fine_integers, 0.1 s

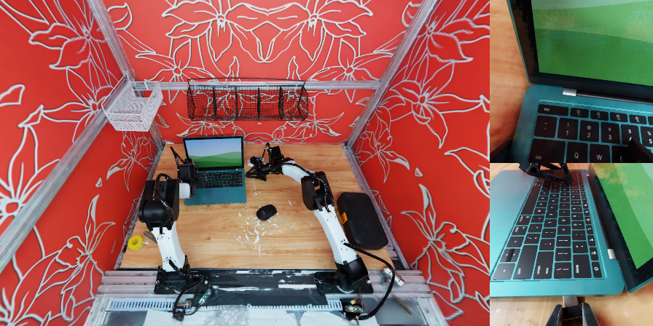R 506 47 13, -1 90 -43, 100 3 2, 15. L 481 325 19, 75 3 -66, 14 -98 12, 96. Camera -137 67 870, 65 0 -76, 0 -100 0
50631,4750,1258,-15023,-15614,-9676,1455,48058,32515,1941,28049,2704,12744,9640

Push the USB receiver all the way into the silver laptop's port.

50637,4756,1255,-15029,-15616,-9665,705,48403,29589,2398,27372,1894,12426,9640
